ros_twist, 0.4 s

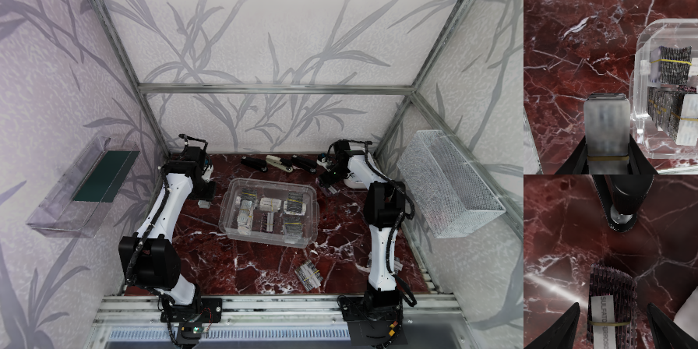R 518 -248 47, 26 15 -95, 51 -86 1, 74. L 343 274 187, 30 -4 -95, -14 -99 0, 36. Camera -120 76 883, 63 -1 -77, -1 -100 1

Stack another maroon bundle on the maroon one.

right_twist: {linear: {x: -0.003, y: 0.000, z: -0.016}, angular: {x: 0.00, y: 0.00, z: 0.00}}
right_gripper: {position: 0.074}
left_twist: {linear: {x: 0.000, y: 0.000, z: 0.000}, angular: {x: 0.00, y: 0.00, z: 0.00}}
left_gripper: {position: 0.023}
